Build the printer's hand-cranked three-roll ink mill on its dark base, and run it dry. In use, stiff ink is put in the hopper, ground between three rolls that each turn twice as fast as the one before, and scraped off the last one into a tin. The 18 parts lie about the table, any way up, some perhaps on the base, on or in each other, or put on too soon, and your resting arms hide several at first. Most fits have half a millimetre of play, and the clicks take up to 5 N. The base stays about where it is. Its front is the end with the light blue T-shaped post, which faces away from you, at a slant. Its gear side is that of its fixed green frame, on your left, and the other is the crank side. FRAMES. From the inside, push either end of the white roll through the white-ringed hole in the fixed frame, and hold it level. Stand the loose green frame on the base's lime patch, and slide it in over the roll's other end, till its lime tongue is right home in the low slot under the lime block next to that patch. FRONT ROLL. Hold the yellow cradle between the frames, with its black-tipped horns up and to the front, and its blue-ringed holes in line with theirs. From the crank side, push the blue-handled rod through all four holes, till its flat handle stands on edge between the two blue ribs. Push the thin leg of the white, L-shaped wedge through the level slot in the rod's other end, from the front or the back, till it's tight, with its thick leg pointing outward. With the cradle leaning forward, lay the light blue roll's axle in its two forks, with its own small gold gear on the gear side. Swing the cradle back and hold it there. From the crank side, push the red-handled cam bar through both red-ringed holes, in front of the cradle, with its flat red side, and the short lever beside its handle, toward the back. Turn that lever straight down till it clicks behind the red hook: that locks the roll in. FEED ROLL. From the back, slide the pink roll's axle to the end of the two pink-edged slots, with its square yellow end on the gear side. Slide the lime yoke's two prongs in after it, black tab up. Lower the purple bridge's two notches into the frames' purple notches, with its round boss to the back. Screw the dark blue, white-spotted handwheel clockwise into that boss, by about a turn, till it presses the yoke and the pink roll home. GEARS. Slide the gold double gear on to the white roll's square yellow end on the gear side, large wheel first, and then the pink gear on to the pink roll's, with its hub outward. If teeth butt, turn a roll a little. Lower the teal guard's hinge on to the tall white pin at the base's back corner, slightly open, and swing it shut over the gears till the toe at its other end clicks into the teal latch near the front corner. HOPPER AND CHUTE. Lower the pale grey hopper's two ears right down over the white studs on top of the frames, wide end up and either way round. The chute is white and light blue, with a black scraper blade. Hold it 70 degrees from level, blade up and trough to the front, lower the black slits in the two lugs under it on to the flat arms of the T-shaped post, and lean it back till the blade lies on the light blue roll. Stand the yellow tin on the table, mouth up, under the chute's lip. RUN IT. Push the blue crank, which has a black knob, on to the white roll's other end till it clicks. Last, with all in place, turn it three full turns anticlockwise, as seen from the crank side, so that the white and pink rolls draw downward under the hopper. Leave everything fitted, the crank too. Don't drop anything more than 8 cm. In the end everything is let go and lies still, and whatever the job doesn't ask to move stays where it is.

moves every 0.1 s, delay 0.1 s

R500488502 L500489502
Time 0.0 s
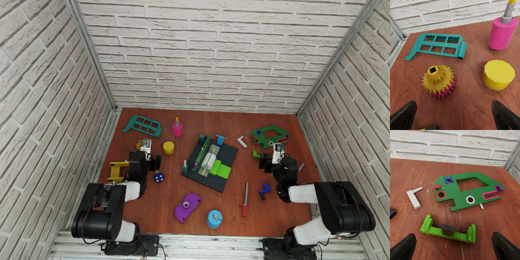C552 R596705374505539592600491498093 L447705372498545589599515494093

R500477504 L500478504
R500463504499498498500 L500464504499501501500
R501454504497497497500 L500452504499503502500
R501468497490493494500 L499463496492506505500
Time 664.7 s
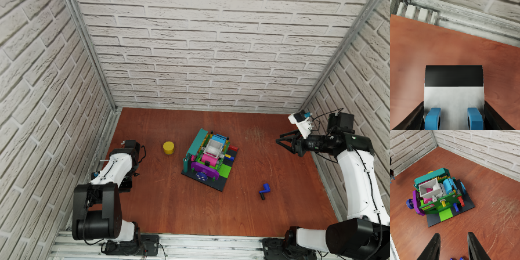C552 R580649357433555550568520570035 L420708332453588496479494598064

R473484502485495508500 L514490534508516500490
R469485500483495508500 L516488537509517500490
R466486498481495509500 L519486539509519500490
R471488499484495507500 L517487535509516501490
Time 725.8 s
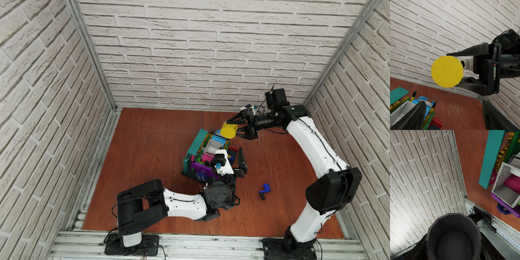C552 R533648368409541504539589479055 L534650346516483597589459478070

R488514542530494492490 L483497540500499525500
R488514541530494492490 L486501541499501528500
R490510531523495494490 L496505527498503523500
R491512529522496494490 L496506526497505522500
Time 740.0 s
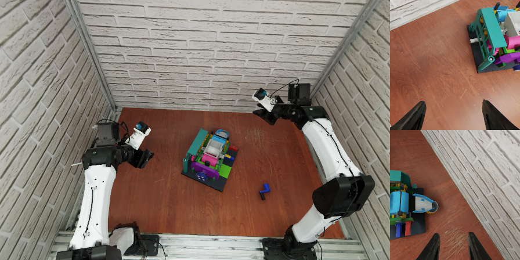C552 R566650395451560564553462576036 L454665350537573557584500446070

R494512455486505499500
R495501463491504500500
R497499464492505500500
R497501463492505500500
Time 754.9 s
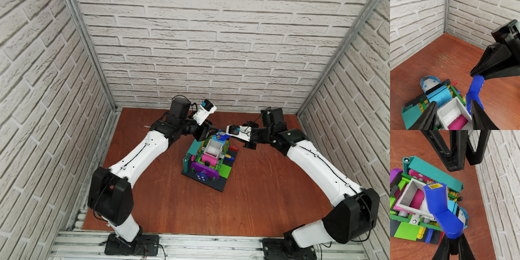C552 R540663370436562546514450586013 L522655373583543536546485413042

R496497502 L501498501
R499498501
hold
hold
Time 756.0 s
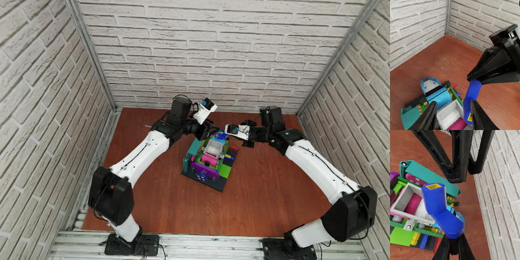C552 R538662372434558547512446583013 L523654373582543538549482415042

R510488532519498500490 L498502500484481493500
R509487531520497500490 L497502500484480492500
R506490522516497500490 L495501500488484494500
R500495519512498500490 L494498500489484493500
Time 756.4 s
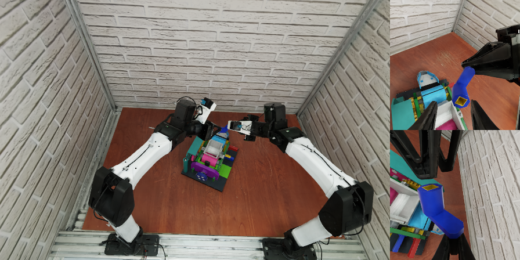C552 R541659381433550555510433574013 L524656374578545544560467427042

R495500516508498500490 L494495500491485492500
R494503515506499500490 L494496498492486493500
R497502511504500500490 L495496498490484491500
R500497507504500500490 L495495499489481490500
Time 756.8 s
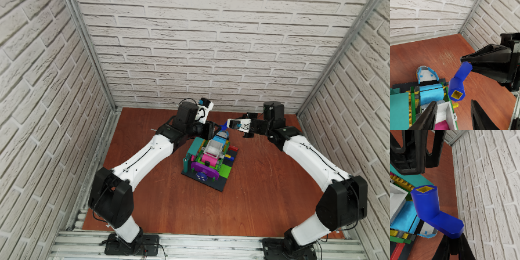C552 R540660386432546557509428569013 L524657375574546549567456440042

R501494504503500500490 L494496499488479488500
R501495503 L493495499487478487500
R501497502 L492495500488478486500
L492494501488478485500
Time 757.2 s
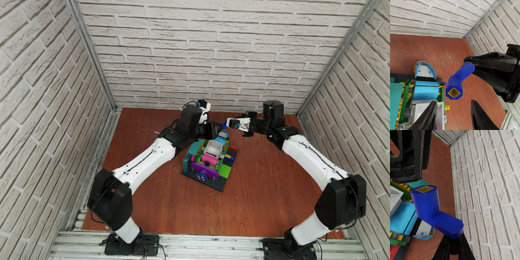C552 R540659387432545558509426567013 L525657374569546556571443459042

L492495501489478484500
L493495502489478483500
L494496503492482486500
L495496505495486489500
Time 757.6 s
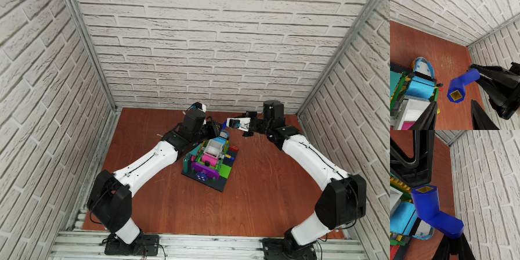C552 R540659387432545558509426567013 L525657375563545563569430481042

L496498506497489492500
L497501507497491494500
L499504505498494497500
L498506504498496499500
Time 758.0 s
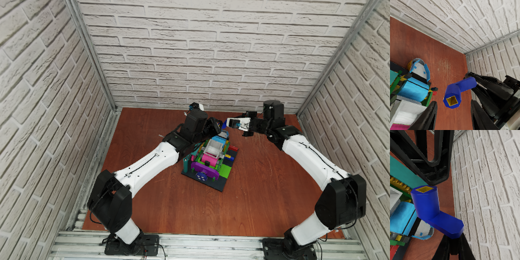C552 R540659387432545558509426567013 L525656377560541568564423490042

L498506502499497500500
L498503501
L498502501
L498503501
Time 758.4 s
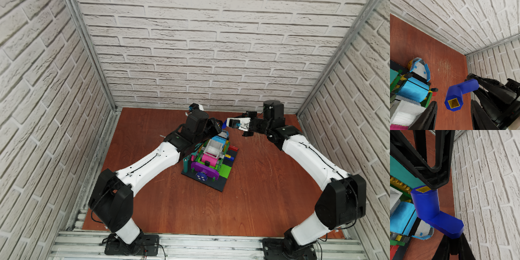C552 R540659387432545558509426567013 L526657377559542569563423493042

L497502501
L498503500
L498504500
L498504499
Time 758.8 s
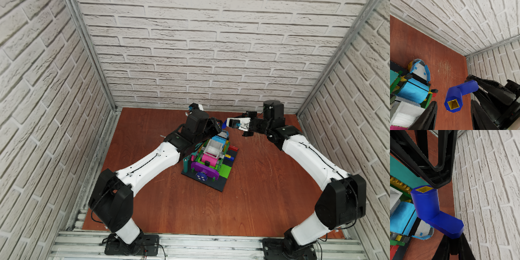C552 R540659387432545558509426567013 L525656378559541570563423493042

L499503499
hold
hold
hold
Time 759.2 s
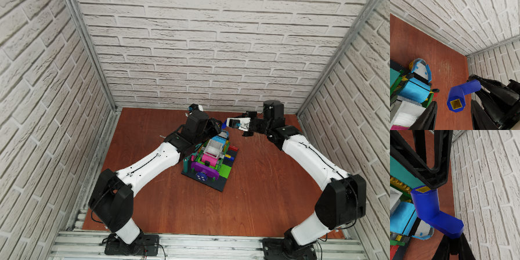C552 R540659387432545558509426567013 L525657377558542570563423493042

L496497493502502503500
L493494486505503505500
L492491481510506510500
L492485477514509513500
L494483477517511516500
L495487477518511518500
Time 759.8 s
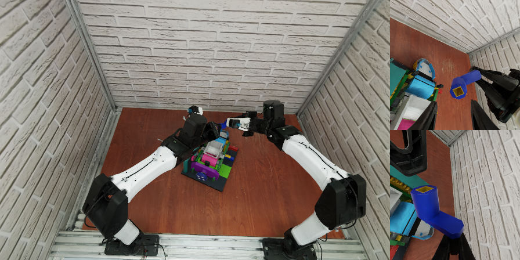C552 R540659387432545558509426567013 L523656373559541570569429484042

L495492478518511520500
L495494478518511520500
L494494479518510520500
L493494479519510520500
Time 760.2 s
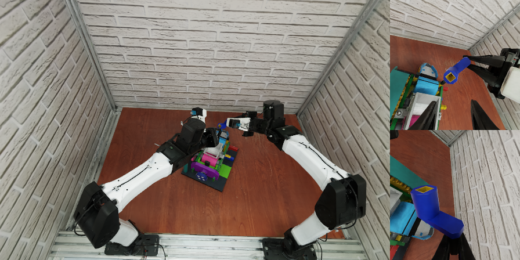C552 R540659387432545558509426567013 L522654367560540570576445466042

L493493480519510520500
L493493481519510520500
L493493481519510520500
L493494481519510520500
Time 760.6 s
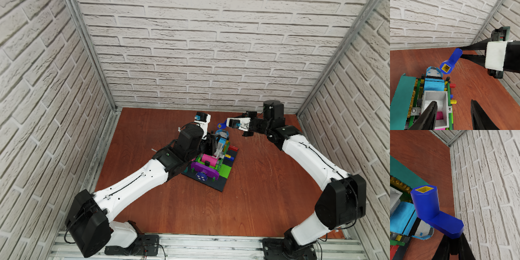C552 R540659387432545558509426567013 L521654362560538570580463452042

L493496481519510520500
L493496482519510520500
L493496482519510520500
L493495482519510520500
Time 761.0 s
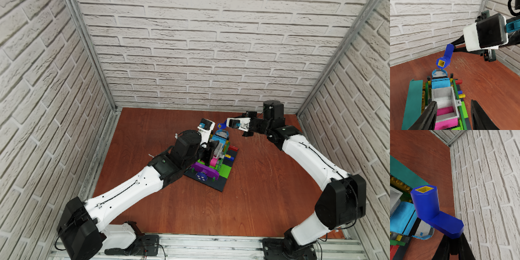C552 R540659387432545558509426567013 L519653355560537571578490439042

L493496482519510520500
L493497482519510520500
L492499483519509520500
L492499483519509520500
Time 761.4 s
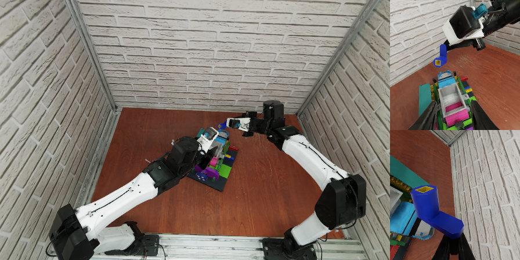C552 R540659387432545558509426567013 L518653350561535571571515431042

L492499484519509520500
L493498485519509520500
R494498495499498497490 L493499485519509520500
R488497489498495494490 L493500485519509520500
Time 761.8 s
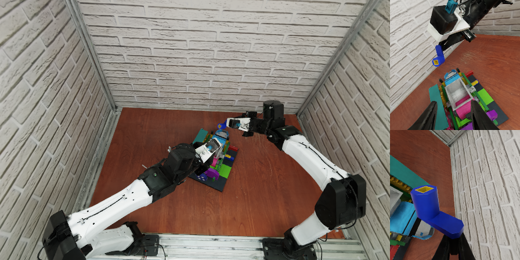C552 R540659387432545558508426567013 L516653346561533572560539430042

R482495480497492488490 L493501485519509520500
R476489472497488485490 L493501486519509519500
R478487465497486482490 L493501487519509519500
R482491460495486481490 L493500488519509519500
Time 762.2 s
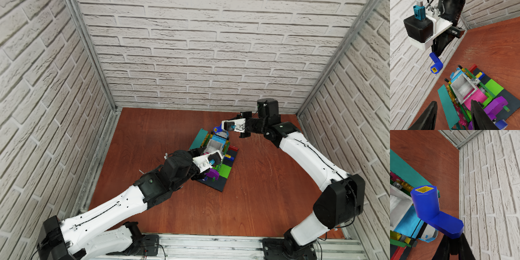C552 R534657382432552551496427568013 L514654341562533572544561434042

R488497456494485479490 L495499489520509518500
R492501454493485479490 L496499489519508518500
R498504465494489483490 L497499492515506513500
R501504467494490485490 L499497495514506511500
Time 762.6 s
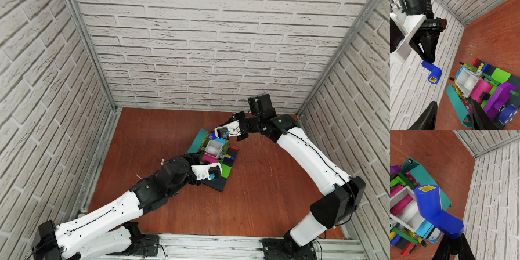C552 R527653371434564539473431568013 L512656338562532572526577443042

R503504470495491487490 L499497497513505510500
R501501470496491488490 L500497497512505509500
R500498473497492490490 L501496497510504507500
R500499480498494492490 L504496501508504505500
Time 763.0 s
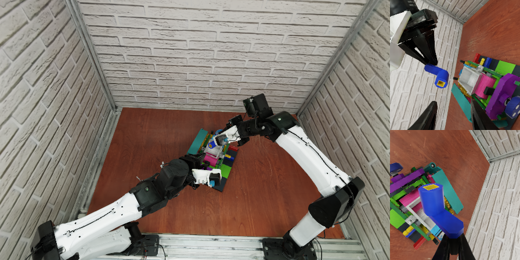C552 R526654363439573531460438567013 L512657337562531572515585450042

R499502486498495494490 L506496504506503503500
R499504490498496495490 L507498506505502501500
R498503492499497496490 L508500506503502501500
R497501492500497497490 L508500506503502500500
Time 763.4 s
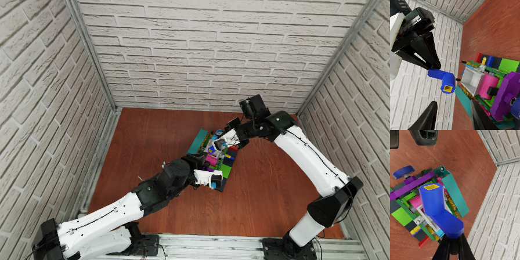C552 R526656360442577527454442567013 L513658338562530572510588454042

R497499492500497497490 L508499506503502500500
R498499492500497497490 L507498506503502500500
R499499493500498498490 L504497505
R500497495 L503497503
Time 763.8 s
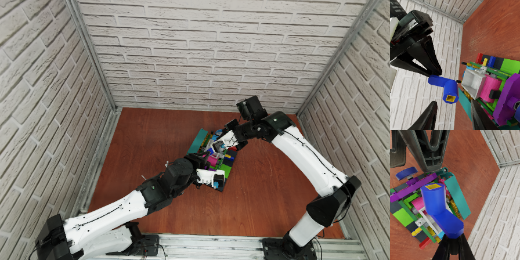C552 R524657359443578526451443566013 L515659340562530572509589456042

R500497495 L502496501
R501497496 L502497500
R501497495 L502497500
R501497496 L502498500
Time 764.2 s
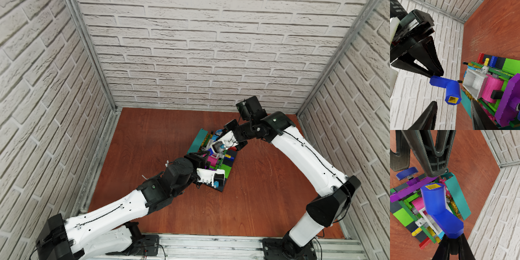C552 R524657358443578526451443566013 L515659340562529573509590457042

R501496496 L502498500
R500495498 L501498500
R500495499
R500496500
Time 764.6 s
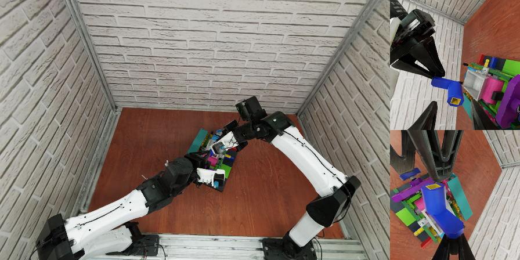C552 R524657357444579525450444566013 L515658340563529572508590457042

hold
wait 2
L492493494498499499500
L485486487497499498500
L484479491491499493500
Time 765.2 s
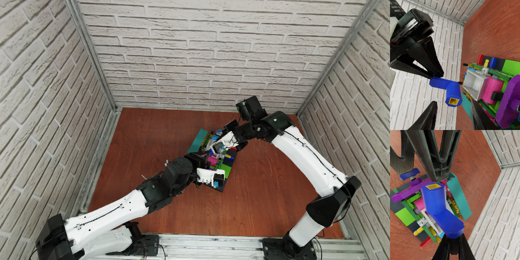C552 R524657357444579525450444565013 L515658340563529572508590456042

L487474499486499488500
L493477509482499486500
L498485511479500487500
L501491510477501488500
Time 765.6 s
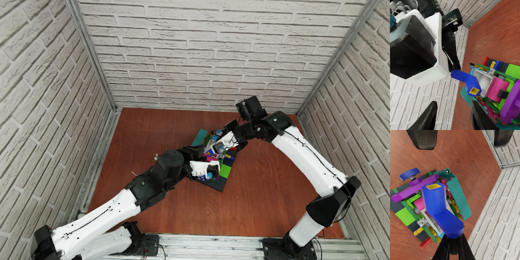C552 R524657357444579525450444565013 L510650341564527572518585451042

L502492509477501487500
L501491508478501487500
L501491508479501487500
L500491508479501487500
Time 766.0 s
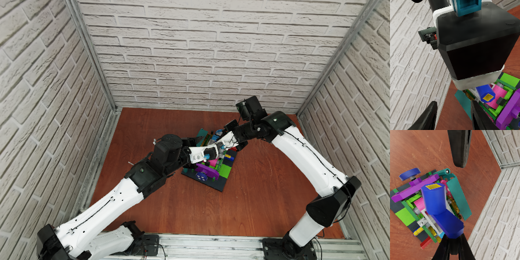C552 R524657357444579525450444565013 L510645348567532567530571436042

L499490508480501487500
L498489509479500486500
L497488510478500485500
L496488512477500484500
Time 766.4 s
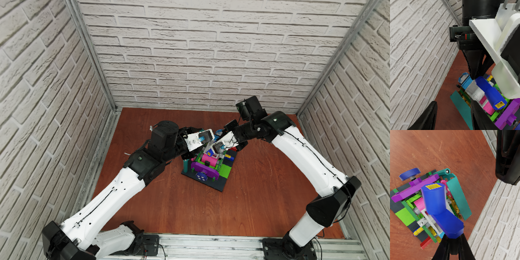C552 R524657357444579525450444565013 L508641353570534563540555426042

L494489513476500484500
L494490511475500484500
L493491510474501484500
L492494508473501484500
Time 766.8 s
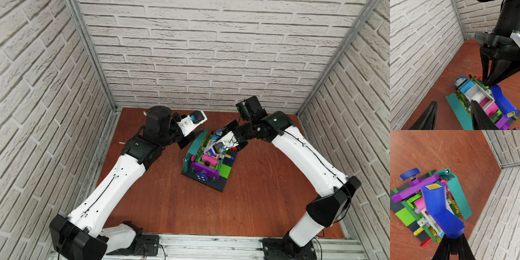C552 R524657357444579525450443565013 L505637361573535559549533419042

L491496507473501484500
L491499505472500485500
L491499504472500485500
L491500503472500486500
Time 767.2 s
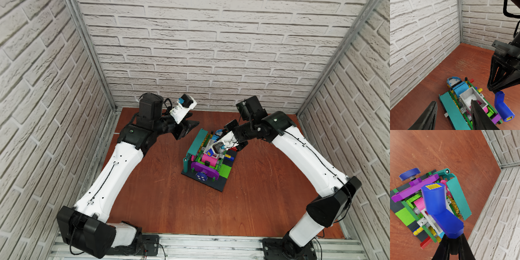C552 R524657357444579525450443565013 L501635367577536553554507416042

L490502502472500486500
L490505500471500486500
L490507499471500487500
L491508498471500487500
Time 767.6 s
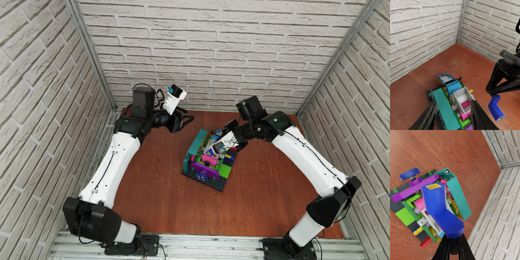C552 R524657357444579525450443565013 L496635370580538547556480420042

L491509497471500487500
L492511495471499488500
L492511493470499488500
L494513492470499489500
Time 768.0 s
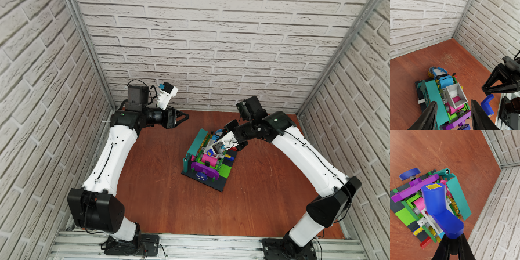C552 R524657357444579525450443565013 L492638373583539540555455430042

L494514491470499489500
L496516489470499490500
L496518487470499490500
L498517486470499491500
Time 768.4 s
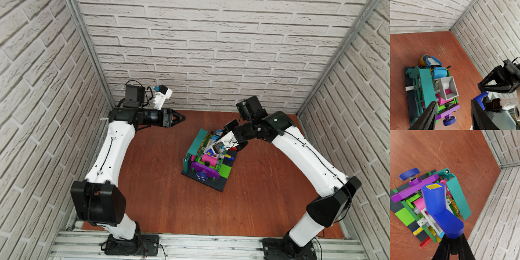C552 R524657357444579525450443565013 L489643372585541533552435445042

L498517485470499491500
R493498507501503502490 L498517485469499491500
R486495514503506504490 L498516485469498491500
R476490523506510508490 L499514485469498491500
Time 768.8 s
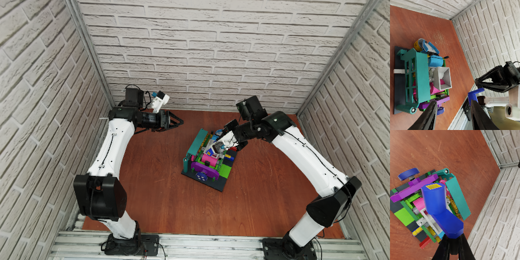C552 R524656358443578526451442565013 L487649370587542525549420465042

R468490528507513510490 L500511484470498491500
R472495525505511508490 L501507486476498493500
R473499526503511509490 L501505487478498493500
R476500526502511508490 L502503488480498493500
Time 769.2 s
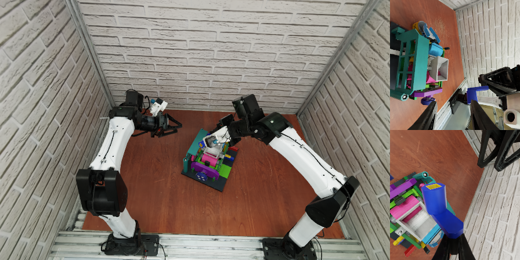C552 R517651363439570537461433563013 L486653368589542518545412486042

R476500524502511508490 L502504488480499493500
R477501521501509507490 L502506489481499494500
R480505518501507506490 L504504490483499495500
R483508517500506505490 L506501491485499496500
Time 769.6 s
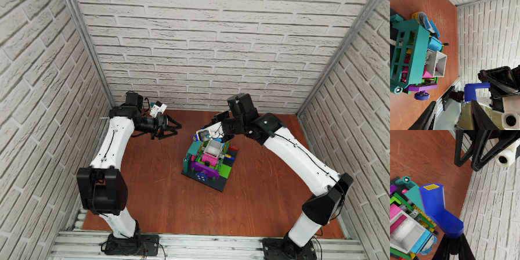C552 R512648367437564544471428563013 L486654367590541515542409497042

R484511515500505503490 L508500491487500496500
R485514513498504502490 L509499491488500496500
R485516513498503501490 L509499491489501496500
R486515513498503501490 L510499491490501496500
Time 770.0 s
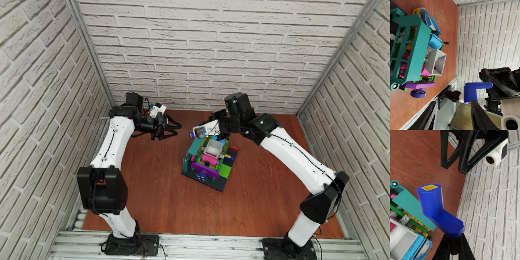C552 R509648370436561547476426563013 L486654367590540515540409504042

R486513512499503501490 L510498491491501496500
R488510509499503501490 L509499492492501497500
R490509507 L507500492493501497500
R492509507 L506500492494502498500
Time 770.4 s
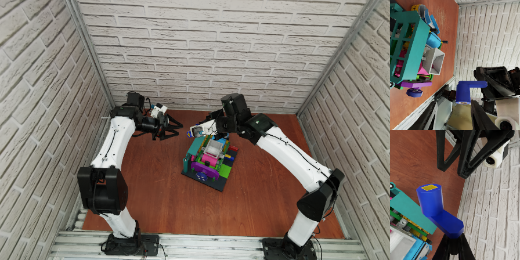C552 R507649372436561548477426563013 L487653367591540514539408508042

R493510507 L506500491494502498500
R493510507 L506500491495502498500
R494510505 L505500492495502498500
R496506503 L503501494496501498500
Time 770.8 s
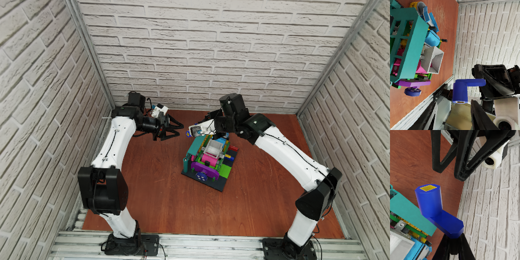C552 R506651373437561548478426564013 L488653366591539513538408509042

L501501496497500499500
L500501498
hold
hold
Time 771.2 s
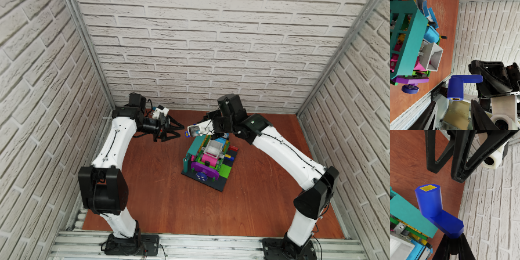C552 R505652374437561548479427565013 L489653365592538511537408512042

hold
hold
L506501500500499499500
L511503500499499498500
L515502500500498497500
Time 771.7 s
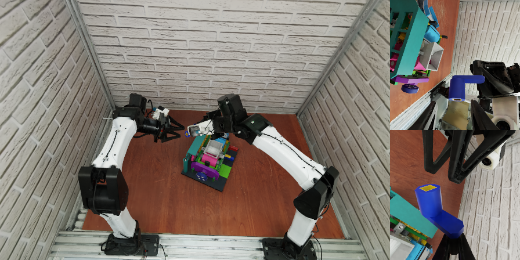C552 R505652374437561548479427565013 L490655364592538510537408514042

L515497502503498496500
L511493504504497497500
L509492507505497497500
L508493507505498498500
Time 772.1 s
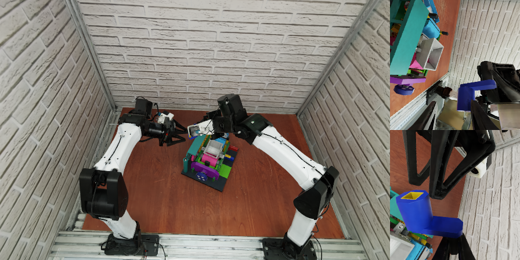C552 R505652374437561548479427565013 L494657363593536510534408518042

L508495506505498499500
L506494505505499500500
L505495505505499500500
L505496505505498501500
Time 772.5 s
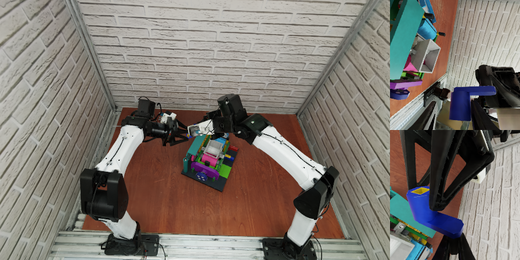C552 R505652374437561548479427565013 L497657364593534510532407518042

L504496505505498501500
L502496505505498501500
L499495506505498501500
L498495505505498502500
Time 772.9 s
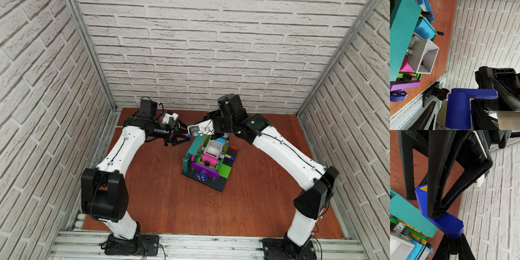C552 R505652374437561548479427565013 L499657364594534510531407518042

L498496505505498502500
L498496505505498502500
L498496504505498502500
L498496503504499501500
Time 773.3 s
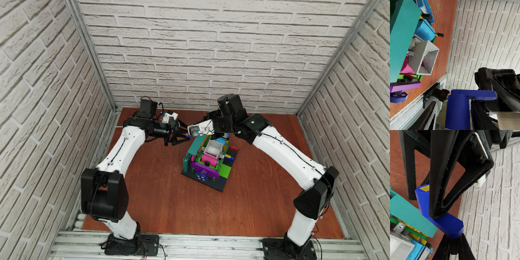C552 R505652374437561548479427565013 L498657364593534511532407517042

L499497502503499501500
L499498502
L500499501501500500470
L500499501501500500470
